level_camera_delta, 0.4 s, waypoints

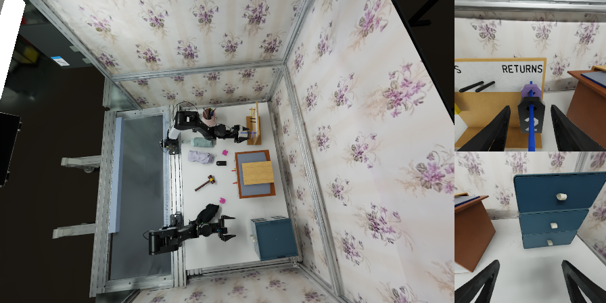R 32 1155 -140, 98 20 3, 2 3 -100, 89. L 128 1121 436, 100 0 1, 1 0 -100, 59. Camera 1279, 0 96 27, 100 0 0

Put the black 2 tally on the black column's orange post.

R500500500 L500500500500501500463
